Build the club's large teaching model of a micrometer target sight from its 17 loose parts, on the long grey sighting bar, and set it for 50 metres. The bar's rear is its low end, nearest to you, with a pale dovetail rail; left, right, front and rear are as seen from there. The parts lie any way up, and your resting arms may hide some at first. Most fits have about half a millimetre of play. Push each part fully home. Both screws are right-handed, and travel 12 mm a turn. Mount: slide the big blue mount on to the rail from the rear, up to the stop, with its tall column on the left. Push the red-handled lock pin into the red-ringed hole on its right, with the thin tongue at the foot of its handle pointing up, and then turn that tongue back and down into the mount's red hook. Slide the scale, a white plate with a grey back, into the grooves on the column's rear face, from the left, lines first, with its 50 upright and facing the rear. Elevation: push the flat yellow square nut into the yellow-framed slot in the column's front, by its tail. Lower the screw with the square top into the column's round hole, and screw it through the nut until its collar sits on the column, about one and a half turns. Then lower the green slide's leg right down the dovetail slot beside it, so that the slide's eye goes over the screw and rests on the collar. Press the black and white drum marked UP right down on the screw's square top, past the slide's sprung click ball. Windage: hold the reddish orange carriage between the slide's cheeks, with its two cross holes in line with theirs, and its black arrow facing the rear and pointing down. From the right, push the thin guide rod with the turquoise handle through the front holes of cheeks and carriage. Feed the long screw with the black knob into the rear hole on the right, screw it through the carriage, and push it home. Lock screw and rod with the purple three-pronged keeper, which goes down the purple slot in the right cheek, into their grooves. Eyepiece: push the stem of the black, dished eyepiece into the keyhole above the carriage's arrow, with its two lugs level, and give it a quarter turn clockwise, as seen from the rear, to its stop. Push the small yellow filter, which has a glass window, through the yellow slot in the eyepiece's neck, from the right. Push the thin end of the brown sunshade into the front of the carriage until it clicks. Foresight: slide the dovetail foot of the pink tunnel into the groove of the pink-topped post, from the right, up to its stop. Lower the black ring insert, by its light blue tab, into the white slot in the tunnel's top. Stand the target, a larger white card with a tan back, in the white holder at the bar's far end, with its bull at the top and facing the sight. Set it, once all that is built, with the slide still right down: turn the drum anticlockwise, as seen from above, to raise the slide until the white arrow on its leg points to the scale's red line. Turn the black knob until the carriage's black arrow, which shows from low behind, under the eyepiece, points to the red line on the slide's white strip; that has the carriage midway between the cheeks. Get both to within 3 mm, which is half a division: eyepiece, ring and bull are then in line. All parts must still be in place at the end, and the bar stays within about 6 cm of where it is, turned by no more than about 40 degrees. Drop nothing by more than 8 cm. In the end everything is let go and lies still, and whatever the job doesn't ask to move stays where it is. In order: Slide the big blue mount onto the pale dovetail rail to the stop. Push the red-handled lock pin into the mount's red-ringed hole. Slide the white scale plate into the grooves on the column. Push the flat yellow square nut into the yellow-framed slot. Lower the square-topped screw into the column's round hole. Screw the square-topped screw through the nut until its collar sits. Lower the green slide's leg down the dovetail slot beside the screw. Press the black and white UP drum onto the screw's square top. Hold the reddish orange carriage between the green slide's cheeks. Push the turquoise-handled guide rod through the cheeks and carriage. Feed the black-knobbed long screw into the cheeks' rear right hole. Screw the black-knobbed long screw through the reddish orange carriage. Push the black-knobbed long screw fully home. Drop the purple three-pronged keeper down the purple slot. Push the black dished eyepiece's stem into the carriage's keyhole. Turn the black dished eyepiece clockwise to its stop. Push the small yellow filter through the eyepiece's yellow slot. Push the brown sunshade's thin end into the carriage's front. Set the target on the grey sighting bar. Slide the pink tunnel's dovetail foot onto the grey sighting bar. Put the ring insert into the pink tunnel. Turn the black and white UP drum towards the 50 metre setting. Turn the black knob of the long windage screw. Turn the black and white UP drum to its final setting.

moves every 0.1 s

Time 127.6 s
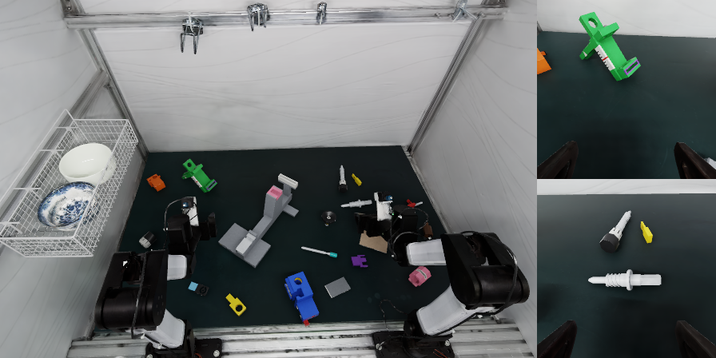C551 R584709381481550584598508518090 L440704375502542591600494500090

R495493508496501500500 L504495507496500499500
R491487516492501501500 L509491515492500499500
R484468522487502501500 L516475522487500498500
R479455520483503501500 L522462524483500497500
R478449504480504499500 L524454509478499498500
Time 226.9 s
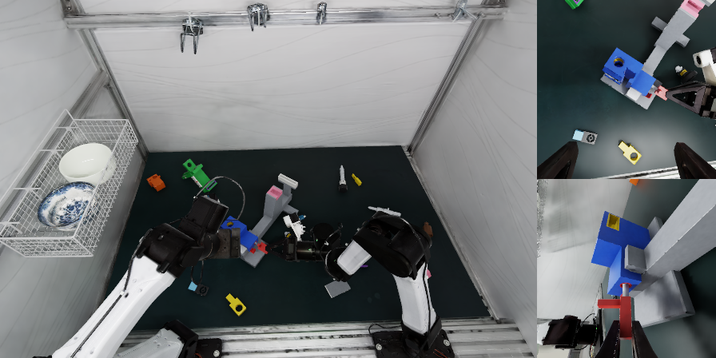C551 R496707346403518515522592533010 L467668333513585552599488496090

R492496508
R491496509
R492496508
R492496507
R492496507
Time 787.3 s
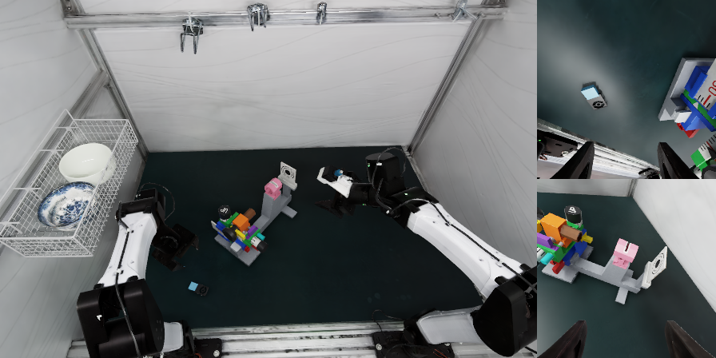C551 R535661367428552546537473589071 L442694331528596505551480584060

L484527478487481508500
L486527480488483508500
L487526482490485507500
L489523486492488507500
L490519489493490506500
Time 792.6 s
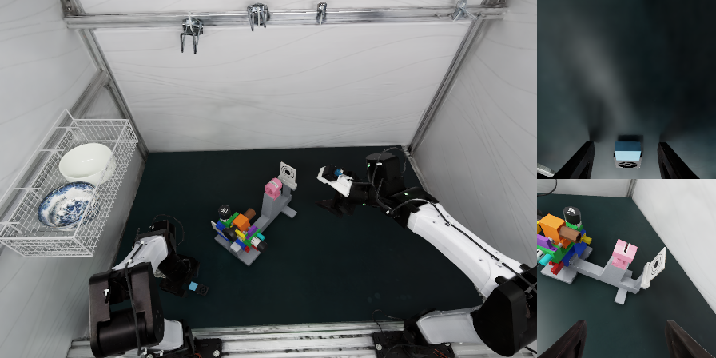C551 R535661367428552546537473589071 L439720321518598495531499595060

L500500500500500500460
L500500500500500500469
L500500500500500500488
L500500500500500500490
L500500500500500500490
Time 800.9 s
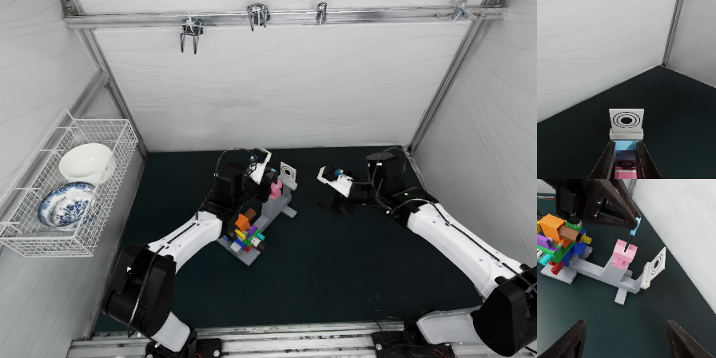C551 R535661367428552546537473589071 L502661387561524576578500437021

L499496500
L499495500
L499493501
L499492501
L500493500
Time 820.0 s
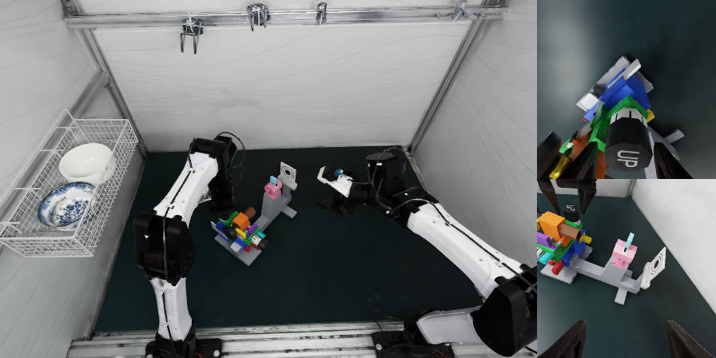C551 R535661367428552546537473589071 L465682365502600500487500599054

L497503502500496502500
L497503502500497502500
L497503502500498502500
L497502501
L497501501
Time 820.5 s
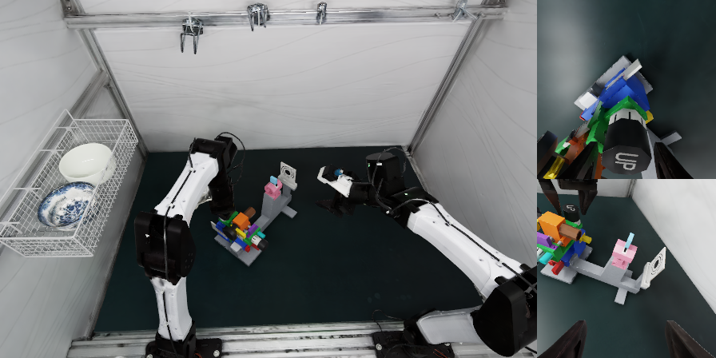C551 R535661367428552546537473589071 L466683365502600500483501599054

L497500500
L498500500
hold
hold
hold
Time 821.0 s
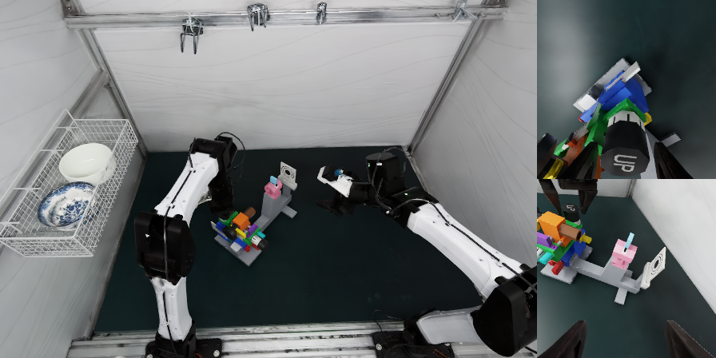C551 R535661367428552546537473589071 L465683365501600500483500599054

hold
L500500500500512500500
L500500500500523500500
L500500499501542501500
L500500499501556501500
L499500499501567501500
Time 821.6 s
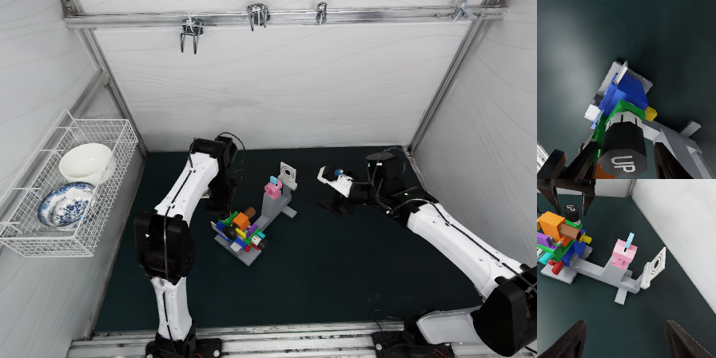C551 R535661367428552546537473589071 L465683365501600500513500599054

L500500499501573500500
L500500499501576501500
L499499499501578501500
L499499499501578501500
L499499499501579500500
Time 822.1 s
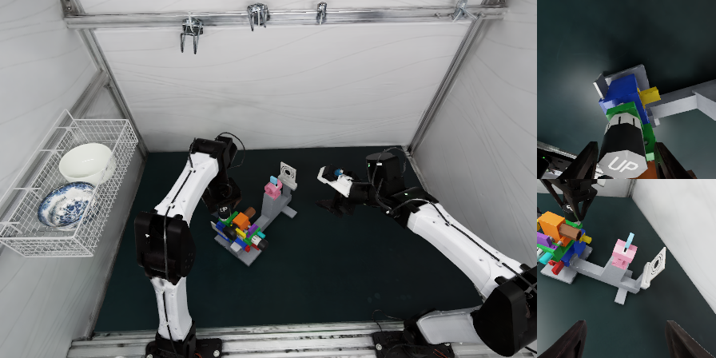C551 R535661367428552546537473589071 L464683365501600500585499553054

L499499499501579500500
L500499499501579500500
L501499499501579500500
L501499499501579500500
L500499499501579500500
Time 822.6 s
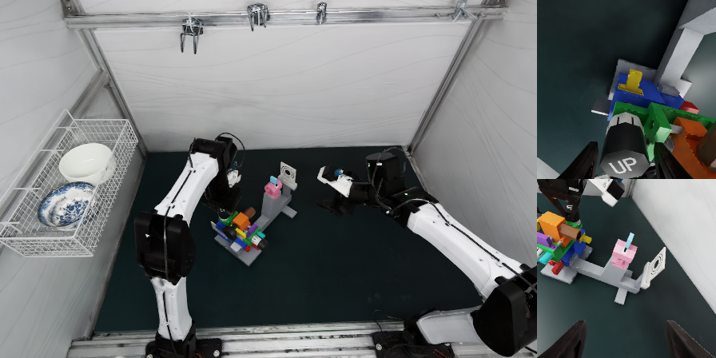C551 R535661367428552546537473589071 L464683365502600499593498464054

L501499500501579500500
L501499500501577499500
L502499500501575499500
L502499500501563499500
L503499499501552499500
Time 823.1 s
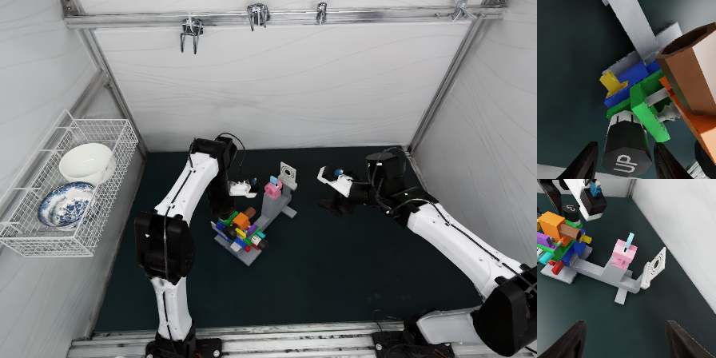C551 R535661367428552546537473589071 L463683365500600498525498403054

L502499500501534498500
L502499500500520498500
L503498500501511498470
L504497500501506498470
L504498500501504497484
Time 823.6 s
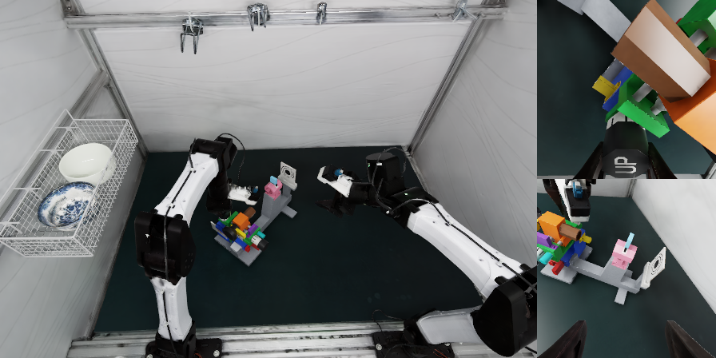C551 R535661367428552546537473589071 L463683365499600498504498400036

L503497500501502497488
L504498500501501497488
L504498500500501497488
L504497500500488497490
L504497500500475498490
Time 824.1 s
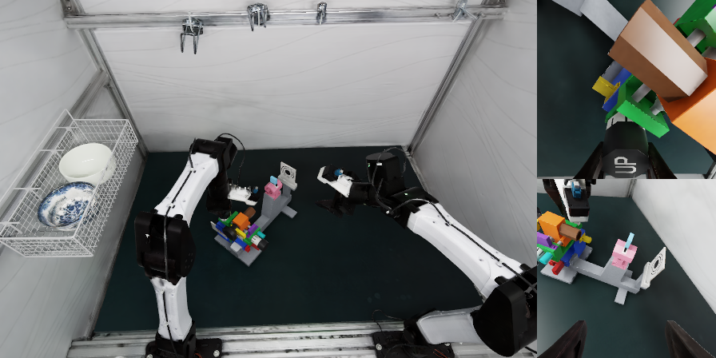C551 R535661367428552546537473589071 L463683365499600498505498400036

L504497500500455498490
L504497500500439498490
L503496501500427498490
L502496501500421498490
L502496502501418498490
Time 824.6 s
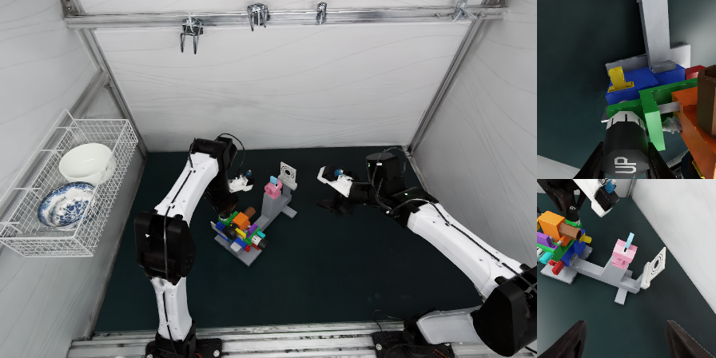C551 R535661367428552546537473589071 L463683365501600498569498428036

L502496502501416499490
L502496502500415499490
L500496502500415499490
L499496502500414500490
L499497502500414500490
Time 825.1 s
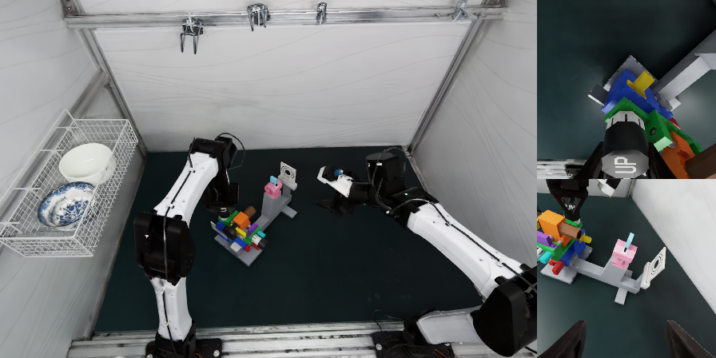C551 R535661367428552546537473589071 L464683364502600499600498506036

L499497502500416501490
L499497502500418501490
L498497502500431501490
L497497502499442501490
L496497501500461502519
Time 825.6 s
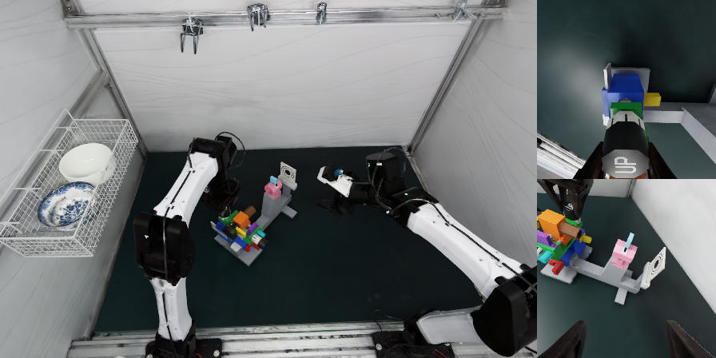C551 R535661367428552546537473589071 L465682365502600500556499583038

L497498501500476502519
L497498501500486502514
L496498501500492502500
L496498501500495502500
L496498501500496502500
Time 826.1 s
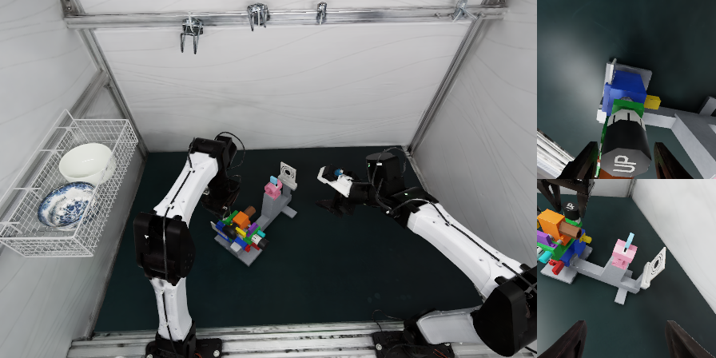C551 R535661367428552546537473589071 L465682364503600500544499590054

L497498501500497502500
L497498501
L497500500
L497501500
L498502500
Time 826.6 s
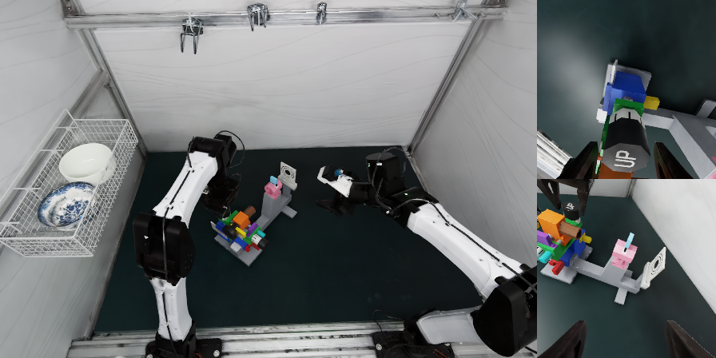C551 R535661367428552546537473589071 L465681365502600501541499591054

L499502500
hold
hold
hold
hold
R489502501503500501500 L500500501500501500512
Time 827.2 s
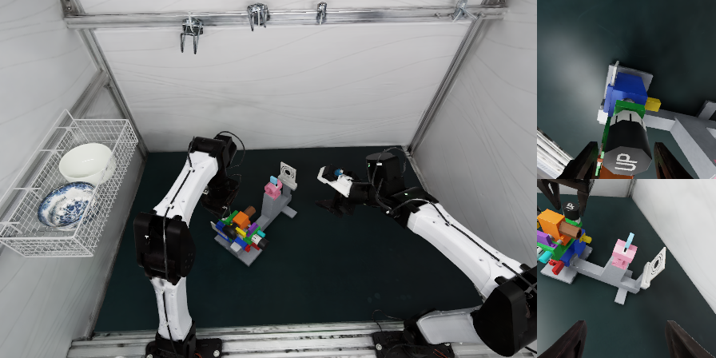C551 R535661367428552546538473589071 L465682365501600500541500591057

R478504501506500502500 L500500500500501500512
R468503494510502505496 L504496499500501500507
R462500488514503508500 L508492497
R471494491513505509500 L508492496
R476486489516507513500 L509489494501501500500
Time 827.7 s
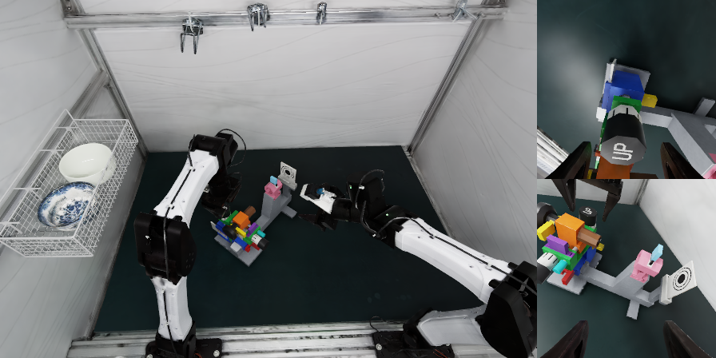C551 R523667361425548547535469588068 L465680365501600501542499591066

R478484487517508516500 L509487492
R479488484515507516500 L508485493501500500500
R480493482513506517493 L505481494504502500500
R483494484512507519493 L501480494506503500500
R485496481511507520500 L499478494508504500500
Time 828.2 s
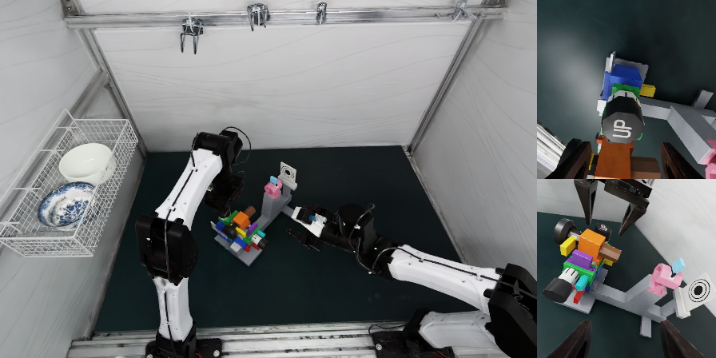C551 R514673350421530554543464583061 L468676364501600502544498590066

R486497480510506521500 L497470492510506501500
R486499481508506522500 L495465490512509501500
R489502484506506521500 L495467490512509501500
R488504483504506521500 L493466486512512503500
R487502484504506523500 L491466483513514505500
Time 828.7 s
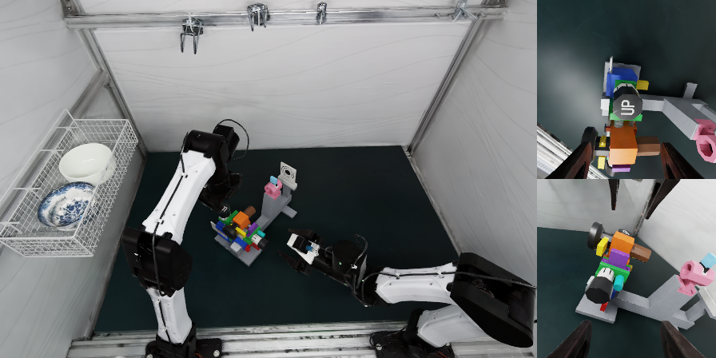C551 R508683339418516555549468581061 L466666361500599514552488584066

R482503487503506522500 L489469477512518507500
R479504492502505521500 L487472472511519509500
R480494502502506520500 L486479468509521510500
R482486508503505518500 L486484467507522512500
R488476510504505516500 L490490472509523512500
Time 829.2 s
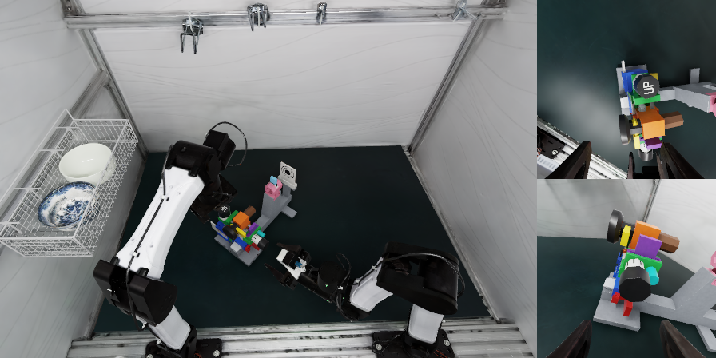C551 R500692336418507557554475580061 L462658349494597524572488568066

R494476506503504513500 L494492479512523511500
R499483502502503509500 L498495486515523509500
R499489501501502506500 L501494492517522507500
R499492501501501504500 L503496494519521506500
R499494501500501504500 L504497495520521505500
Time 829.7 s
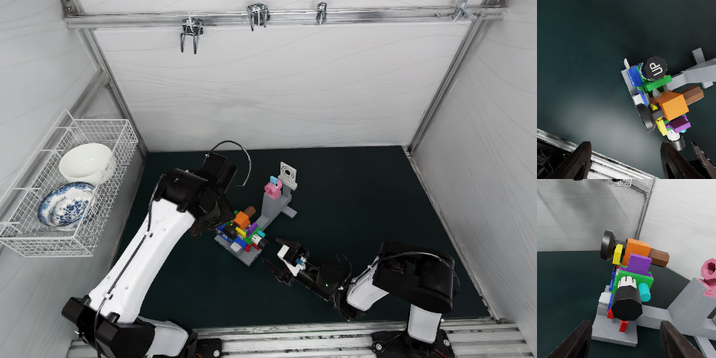C551 R499688337419500559557477579061 L462659340492592538589490544066

R499495501500501503500 L504497500516515503500
R499497500 L503495502515512502500
L504495504514510501500
L503499500513510501500
L502497499513509500500
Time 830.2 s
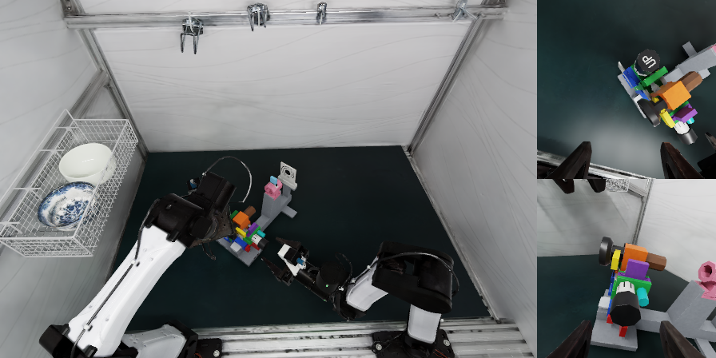C551 R499687337420498560559479578061 L462661337494587548595490529066

L502494501512507500500
L503494501511506500500
L502495501511507500500
L501496500510506500500
L501494502508504499500
